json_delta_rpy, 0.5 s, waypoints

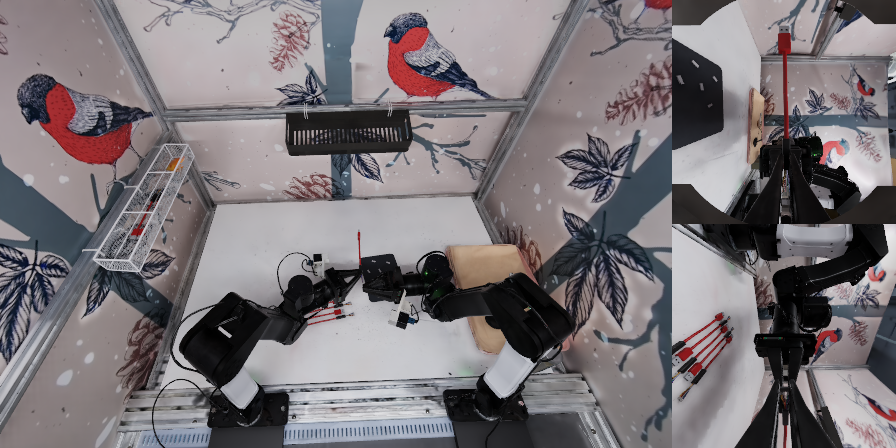R 257 -12 180, -5 100 -1, 2 1 100, 12. L 299 14 180, 50 -87 -2, 1 -1 100, 7. Camera -101 73 891, 64 0 -77, -2 -100 -1

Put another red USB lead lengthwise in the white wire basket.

{"right": {"position": {"x": 8.7, "y": 0.2, "z": -0.1}, "rotation": {"roll": 0.0, "pitch": 0.0, "yaw": -2.9}, "grip": 0.00}, "left": {"rotation": {"roll": 0.6, "pitch": -0.9, "yaw": 0.0}, "grip": 0.00}}
